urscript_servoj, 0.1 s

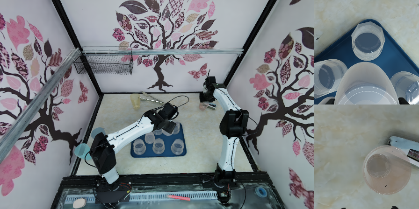R joints 1 124 116 -57 4 3, 521 -316 147, 43 -7 -90, -8 -100 4, 39. L joints -53 97 87 -48 -5 -10, 280 -18 194, 41 -34 -85, -64 -77 0, 57. Camera -132 69 878, 64 -2 -76, -3 -100 1
servoj([0.0119, 2.1664, 2.0317, -0.9953, 0.0768, 0.0567]) # right
rq_move(146) # right
servoj([-0.9205, 1.6933, 1.5107, -0.8398, -0.0905, -0.1789]) # left
rq_move(95) # left

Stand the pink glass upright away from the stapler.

servoj([0.0002, 2.2748, 2.0752, -0.8925, 0.0687, 0.0385]) # right
rq_move(149) # right
servoj([-0.9332, 1.7042, 1.3442, -0.6429, -0.0985, -0.1941]) # left
rq_move(208) # left
